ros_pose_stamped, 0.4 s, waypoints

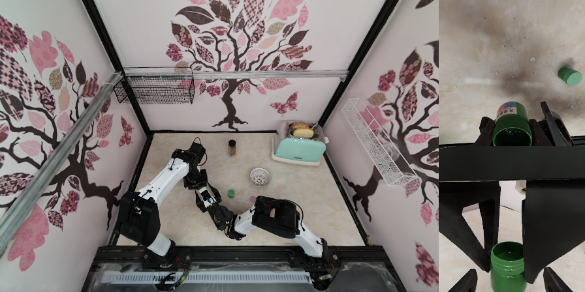R 263 162 116, 86 50 2, 49 -85 17, 65. L 267 171 137, 5 -17 -98, 17 -97 18, 32. Camera -124 72 885, 65 1 -76, 0 -100 -2
right_pose: {position: {x: 0.2634, y: 0.1623, z: 0.1157}, orientation: {x: -0.657, y: -0.238, z: -0.704, w: 0.129}}
right_gripper: {position: 0.0646}
left_pose: {position: {x: 0.2674, y: 0.1707, z: 0.1369}, orientation: {x: 0.992, y: 0.086, z: 0.019, w: 0.090}}
left_gripper: {position: 0.0318}

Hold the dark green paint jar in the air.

right_pose: {position: {x: 0.2634, y: 0.1624, z: 0.1158}, orientation: {x: -0.656, y: -0.235, z: -0.705, w: 0.128}}
right_gripper: {position: 0.0181}
left_pose: {position: {x: 0.2686, y: 0.1714, z: 0.1369}, orientation: {x: 0.992, y: 0.085, z: 0.022, w: 0.088}}
left_gripper: {position: 0.0212}
